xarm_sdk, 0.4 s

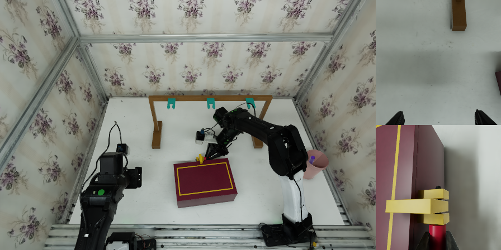R 323 -38 83, -30 59 -75, 93 0 -37, 16. L 238 281 180, 63 -6 -78, -9 -100 0, 70. Camera -109 95 891, 61 -6 -79, -10 -99 0
right.set_servo_cartesian([323.1, -38.1, 83.1, -153.4, -33.3, 74.9])
right.set_gripper_position(144)
left.set_servo_cartesian([238.4, 281.4, 180.2, -179.9, -39.1, -5.4])
left.set_gripper_position(617)

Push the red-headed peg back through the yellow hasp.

right.set_servo_cartesian([325.2, -38.0, 83.1, -154.1, -33.7, 75.3])
right.set_gripper_position(234)
left.set_servo_cartesian([238.5, 281.5, 180.1, -179.9, -39.1, -5.4])
left.set_gripper_position(616)
